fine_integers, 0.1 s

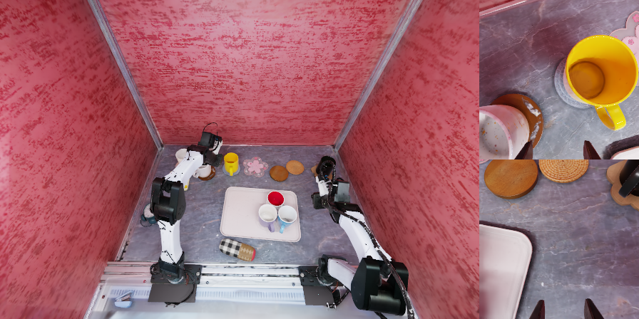R 305 -315 124, 66 8 -75, 13 -99 0, 32. L 500 169 147, 52 -19 -84, -34 -94 0, 42. Camera -149 37 928, 64 1 -76, 1 -100 0
30495,-31452,12364,-28915,-1858,-10930,3193,50003,16852,14746,28707,-5021,8578,4201

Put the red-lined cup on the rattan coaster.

30591,-27917,12609,-29117,-3128,-9401,3146,47370,19064,15054,28551,-4484,9412,5296
